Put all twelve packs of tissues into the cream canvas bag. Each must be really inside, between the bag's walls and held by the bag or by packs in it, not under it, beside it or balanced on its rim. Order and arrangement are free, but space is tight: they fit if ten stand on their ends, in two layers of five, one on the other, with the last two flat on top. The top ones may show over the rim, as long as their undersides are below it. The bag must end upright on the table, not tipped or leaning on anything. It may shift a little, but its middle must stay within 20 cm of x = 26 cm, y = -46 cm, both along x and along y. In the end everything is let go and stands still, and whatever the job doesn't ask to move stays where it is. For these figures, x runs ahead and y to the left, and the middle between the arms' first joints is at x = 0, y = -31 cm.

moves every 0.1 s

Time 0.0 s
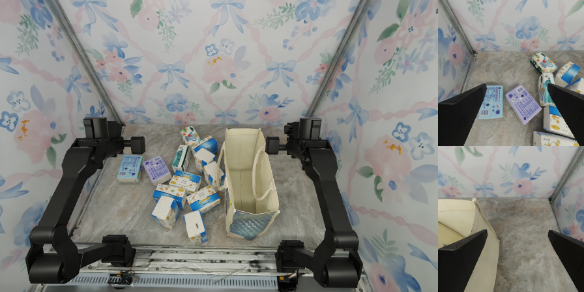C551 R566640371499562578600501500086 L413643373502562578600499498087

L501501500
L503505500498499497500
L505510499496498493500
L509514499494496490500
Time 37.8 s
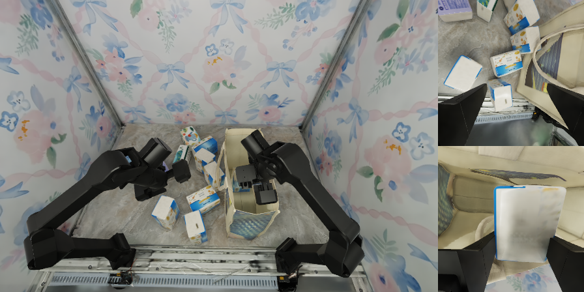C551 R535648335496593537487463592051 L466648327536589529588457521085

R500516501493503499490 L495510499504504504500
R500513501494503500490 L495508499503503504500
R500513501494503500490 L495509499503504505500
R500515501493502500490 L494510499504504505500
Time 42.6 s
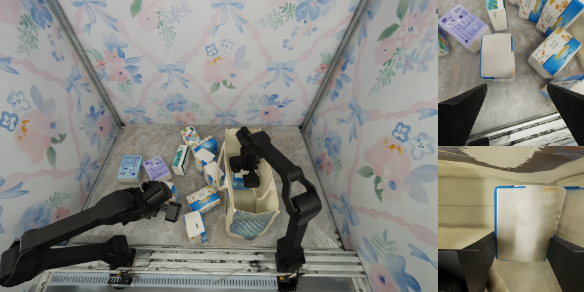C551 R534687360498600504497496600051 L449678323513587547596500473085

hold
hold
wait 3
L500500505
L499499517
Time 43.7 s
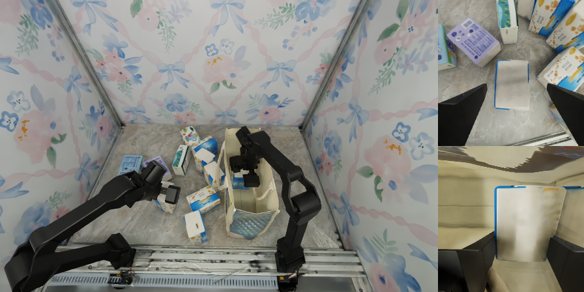C551 R534687361498600504497496600051 L446678338511587548597500477085

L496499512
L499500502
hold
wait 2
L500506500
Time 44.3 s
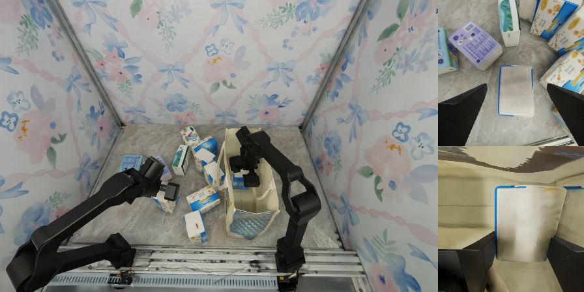C551 R534687361498600504497496600051 L445678341512587548597500476085

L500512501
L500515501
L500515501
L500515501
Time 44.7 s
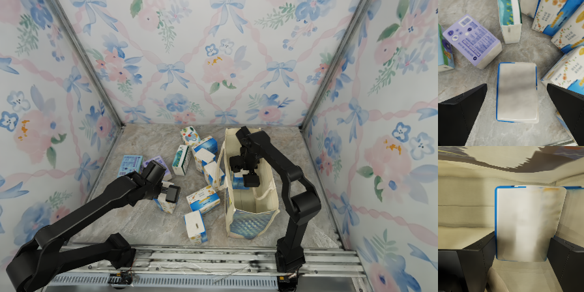C551 R534687361498600504497496600051 L445683341512587548597500477085

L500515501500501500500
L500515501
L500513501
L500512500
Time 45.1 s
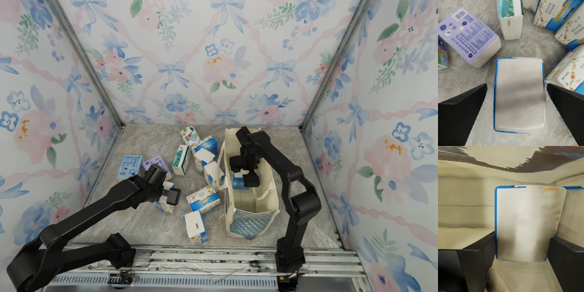C551 R534687361498600504497496600051 L445689341512587548597500476085

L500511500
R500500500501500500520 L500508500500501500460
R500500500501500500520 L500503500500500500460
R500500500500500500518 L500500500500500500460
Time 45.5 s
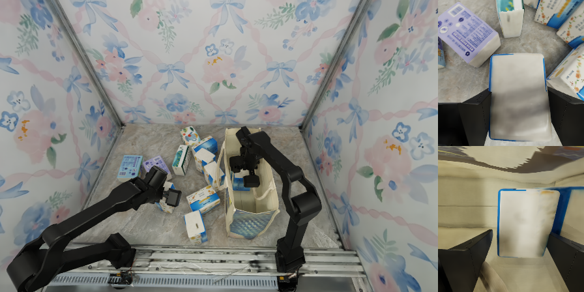C551 R534687361498600505497495600071 L445691341512587548597500475052

L500500500500500500460
L500500500500500500460
L500500500500500500460
L500500500500500500460
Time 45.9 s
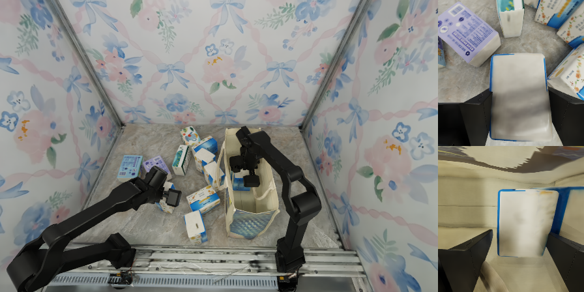C551 R534687361498600505497495600070 L445692341512587548597500475051

hold
R500493499502500500500 L500491500
R500485499 L500482500
R500477499504500500515 L502473499501500498490
R500473498505500500515 L503469498501500497490
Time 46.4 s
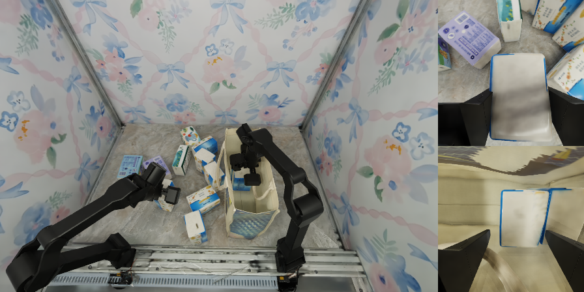C551 R534681361498600508497491600083 L445684341513587548597499475050

R500464497507500500507 L505470497500499492490
R499457496508500500500 L508472496500498488490
R497454495509499500500 L511474494500497483490
R495454494510498500500 L514473492500497480490
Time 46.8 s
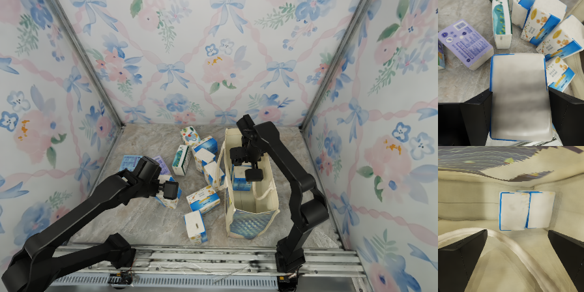C551 R533664360498598520495480598086 L448674339526584548596482479050

R493460493510498500500 L514476492500497480490
R492464493509498501500 L515477492500497480490
R492469492508497501500 L515479492499498480490
R492470491509496501500 L514481491499498480490
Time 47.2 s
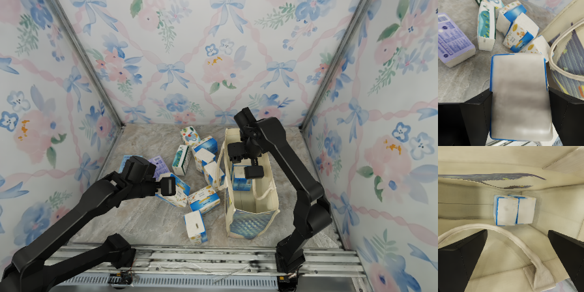C551 R529650357497595532492468594086 L454665336546574549588456483050

R491473490509495501500 L514482491498498480490
R490474488508495502500 L514482491498499481490
R491475487508494502500 L514481492498499480490
R492476486508493502500 L515482491498499480490
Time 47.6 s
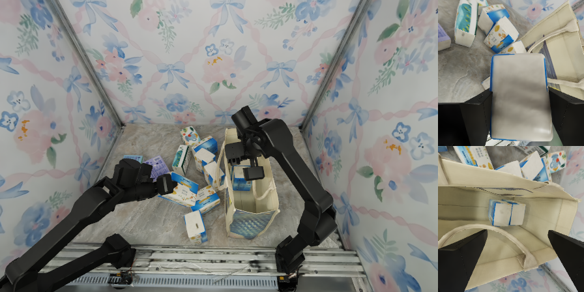C551 R525640352491590543485456589086 L460658333563561548574434487050

R492477485508491503500 L515483491498500480490
R492478484507490503500 L514483491497500480490
R493479483506489503500 L514482492497501480490
R493481482506488504500 L514482491497501480490
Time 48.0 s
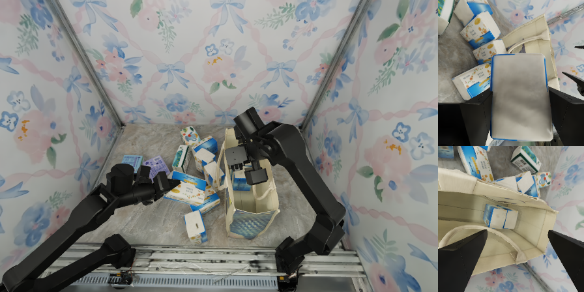C551 R523632347483586549477448582086 L465653330575546547556418491050

R494482481506488504500 L514483491496502480490
R495483481505487504500 L514484492496502480490
R495485480505486504500 L514484492496502480490
R496484480505486504500 L514484492496503481490
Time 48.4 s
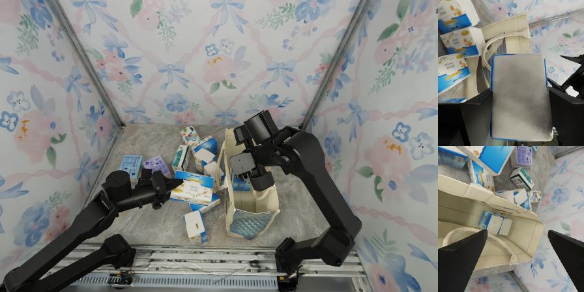C551 R520624338467580551465440572086 L472646326587523543528404496050

R497486480504486504500 L514484493495504481490
R497487480504486504500 L513485493495504481490
R497490482504488504500 L512486493495505482490
R497492485503490503500 L511488495496504484490
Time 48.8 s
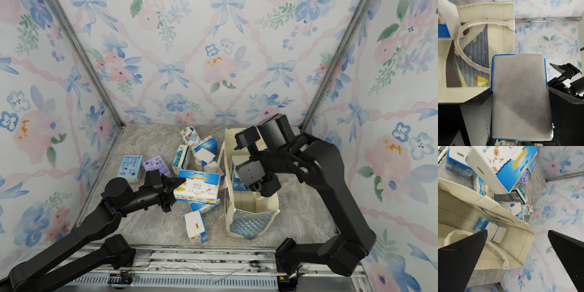C551 R519619331454574548457434561086 L477640324593503537503400502050

R498495491502494502500 L507492497498503490490
R498495491502494502500 L508492497497504491490
R499494488502492502500 L510491497496504489490
R498495490501493502500 L508493497497503490490
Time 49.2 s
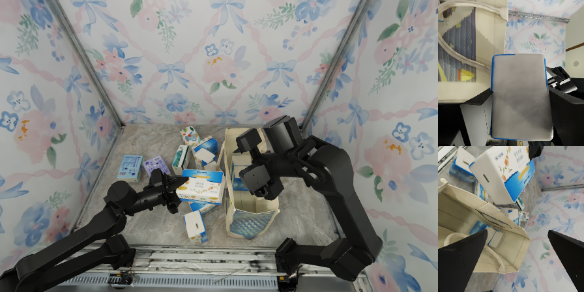C551 R519617327447572546453431555086 L481637322594491533489401507050

R499495490502493502500 L508493497498504490490
R498494488502492502500 L509492498497505489490
R498494488503492502500 L510491496496505489490
R498494488503493502500 L509492497496505490490
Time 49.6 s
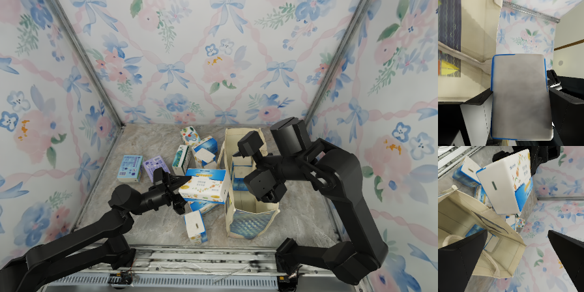C551 R518614323441569542450428548086 L485634321594480528475404512050

R499495489502493502500 L509493498497504491490
R499495490502493502500 L508493498498504491490
R499496491502494502500 L507495497498504492490
R499496492502495502500 L506495499497503493490
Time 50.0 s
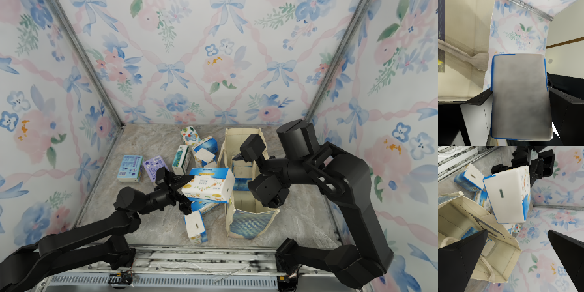C551 R518613319435566539449425541086 L488632321592470524465408517050

R498497493501496501500 L506495499497503494490
R499497493501496501500 L505495499498503494490
R499497494501496501500 L504495498499503494490
R499497495501497501500 L504496498499502495490
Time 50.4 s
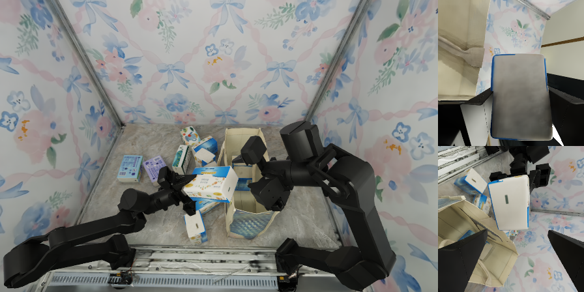C551 R517611317433564537448424538086 L490630320591464522459411521050

R499498495502497501500 L504497499499502496490
R499498495501497501500 L503498500499502496490
R500499496501497501500 L503497500499502496490
R500498496 L503496499499502496490
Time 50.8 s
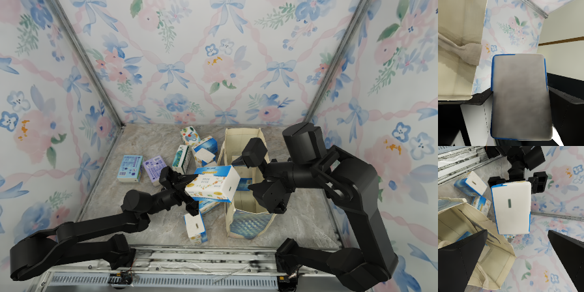C551 R517611315430562535447422534086 L492630320589459520455414523050

R499499496501498501500 L504496499498502496490
R499498496501497501500 L504497499498502496490
R499498496501497501500 L503497499499502496490
R499498495 L503497499499502496490
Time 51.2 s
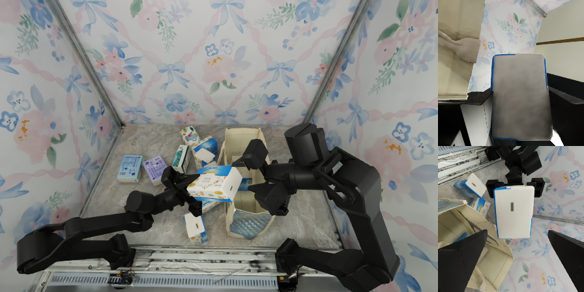C551 R517610314428561534447421531086 L493629319588456519452416526050

R500498496501498500500 L504496499499502495490
R500498496501497501500 L504496499499503495490
R500499497 L502497499499502497490
R500499498
